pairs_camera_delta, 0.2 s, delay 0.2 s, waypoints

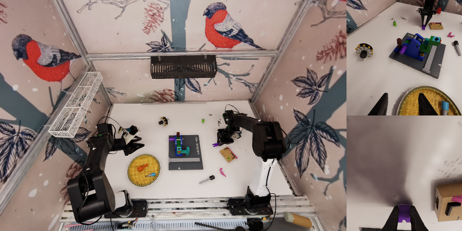R 299 180 971, -23 67 71, 25 74 -62, 13. L -172 142 791, 77 2 63, 45 67 -58, 40. Camera 883, -1 -64 -77

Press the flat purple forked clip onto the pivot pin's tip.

R: position x=-1 y=-20 z=-22 rotation rx=+0.2 ry=-0.7 rz=-0.1 grip=-13 | L: position x=+0 y=-1 z=+0 rotation rx=+0.3 ry=-0.2 rz=-0.1 grip=-1
